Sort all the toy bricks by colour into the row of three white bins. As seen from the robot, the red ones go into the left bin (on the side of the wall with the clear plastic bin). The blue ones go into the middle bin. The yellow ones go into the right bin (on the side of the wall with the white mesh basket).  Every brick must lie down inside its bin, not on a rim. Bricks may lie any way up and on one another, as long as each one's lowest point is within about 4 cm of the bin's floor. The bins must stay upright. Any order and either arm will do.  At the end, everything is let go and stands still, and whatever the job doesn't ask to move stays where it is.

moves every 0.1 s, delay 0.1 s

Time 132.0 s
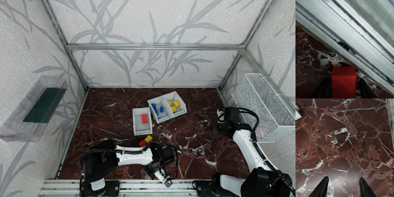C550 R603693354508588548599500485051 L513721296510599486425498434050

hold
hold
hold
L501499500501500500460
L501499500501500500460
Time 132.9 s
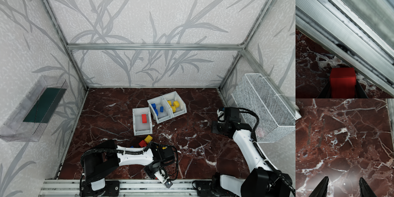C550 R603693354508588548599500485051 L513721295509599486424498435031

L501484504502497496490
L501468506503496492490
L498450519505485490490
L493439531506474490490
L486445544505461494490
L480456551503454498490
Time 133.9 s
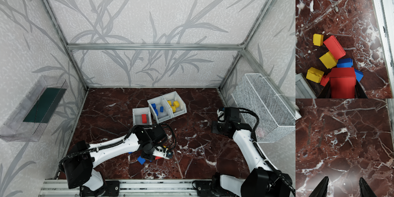C550 R603693354508588548599500485051 L508697319521598506484509402031

L476491557500441504490
L476490557501441504490
L476492558502440503490
L475493558503440503490
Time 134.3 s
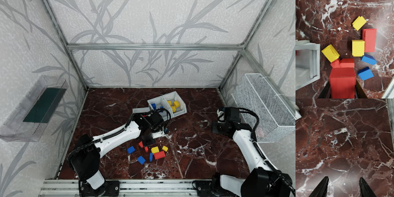C550 R603693354508588548599500485051 L503694338512598515540509409031

L473496558504439502490
L473497558505439502490
L472499558506439502490
L472500557507439501490
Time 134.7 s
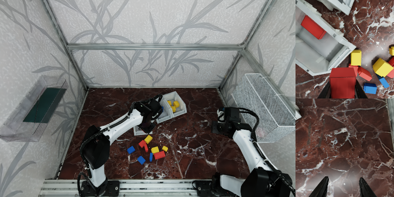C550 R603693354508588548599500485051 L498694356500598521583512446031

L471503555508441501490
L471505552508443502490
L475509539506455503490
L478513526504466505490
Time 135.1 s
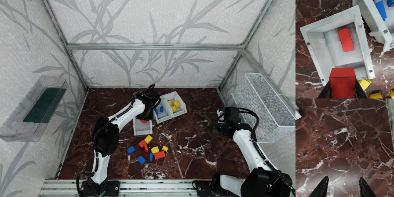C550 R603693354508588548599500485051 L493695372490596524599513491031

L482509510502479505490
L486503504502487504490
L487498503502492504490
L488497504502495504490
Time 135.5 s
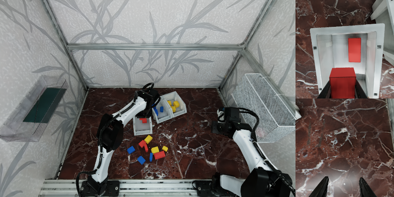C550 R603693354508588548599500485051 L491699376484596522598514511031

L489497504502496504490
L489498504502497504490
L490499503501497503490
L493499502
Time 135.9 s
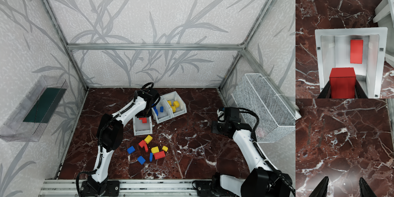C550 R603693354508588548599500485051 L489698376481595524598516514031

L496499501
hold
hold
hold
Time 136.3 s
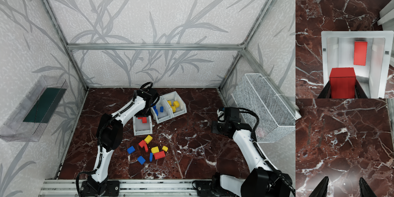C550 R603693354508588548599500485051 L488698377480595524597517516031

hold
L500512499498501501490
L498524499495501503490
L498538499493501504490
L497549498491501506490
L498543498492501505490
L498535498494501504490
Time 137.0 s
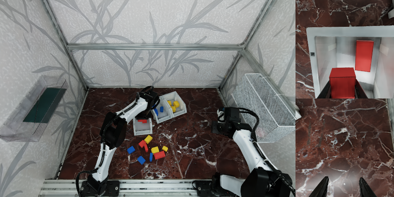C550 R603693354508588548599500485051 L488710377475595516596523514031

L498519499497501502514
L499508499499501500509
L499503499500501500508
L498503498
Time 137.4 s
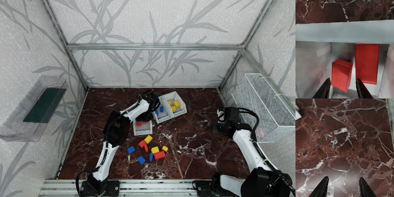C550 R603693354508588548599500485051 L488714377474595514596524514040

L498503498
L498503497
L498502498
L499500499
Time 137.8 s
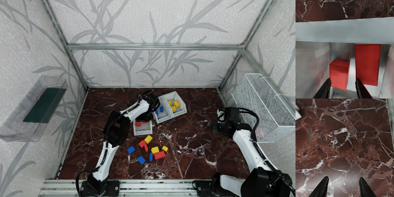C550 R603693354508588548599500485051 L488715376473595514596525513039

L499499500
hold
hold
hold
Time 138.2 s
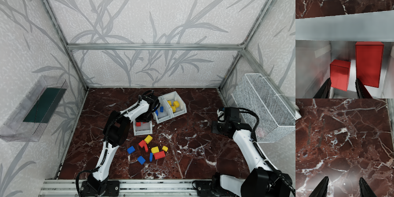C550 R603693354508588548599500485051 L487716376473595513596526512039

L501498501
L502497501
L502497500
L502497500
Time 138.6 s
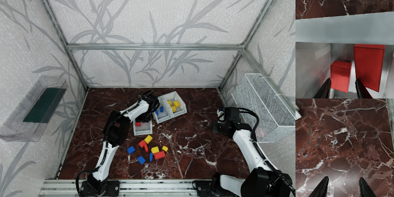C550 R603693354508588548599500485051 L487716376473595513596526513039

L502497500
L502497500
L502497500
L502497500
L502497500
L502497500
L501497500
L501497500
L501497500
L501498500
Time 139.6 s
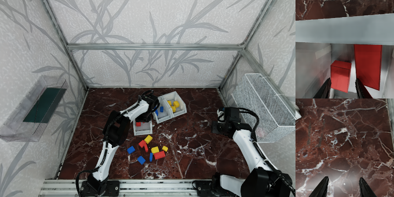C550 R603693354508588548599500485051 L487716376473595514596525513039

hold
hold
hold
hold
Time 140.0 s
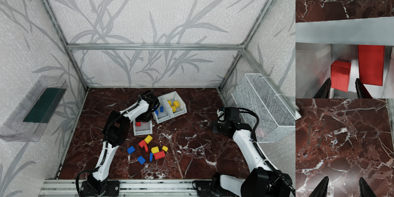C550 R603693354508588548599500485051 L487715377473595514596525513039

hold
L501482500503500498500
L501464501506500495500
L502445496510499492500
L503435490513499489500
L506447472512497487500
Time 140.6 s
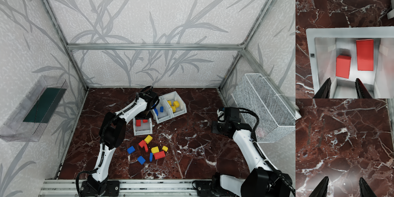C550 R603693354508588548599500485051 L488699377481595524598516515039

L508466457510496486500
L517493441505495485500
L525509437504494482500
L528525437501492482500
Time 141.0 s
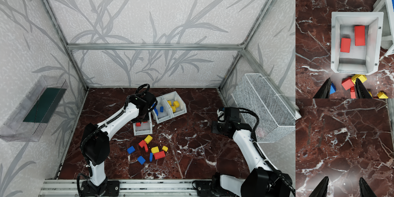C550 R603693354508588548599500485051 L489689357492595531598502518039

L529533439498491483500
L529541448496490486500
L528547453494490490500
L520549471493491496500
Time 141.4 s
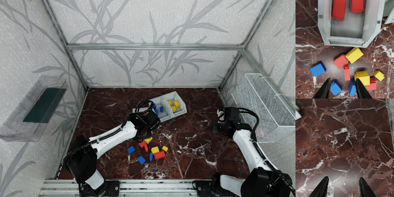C550 R603693354508588548599500485051 L495698336501596526597492523039

L513549485493493501500
L508537497495494502500
L504530499496496502500
L501520499498497501500
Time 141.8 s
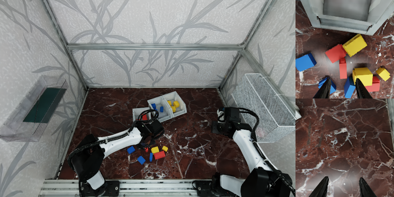C550 R603693354508588548599500485051 L498706333501597522596493527039

L501516499
L499516498498499502500
L499516498498499502500
L499515498498500502500
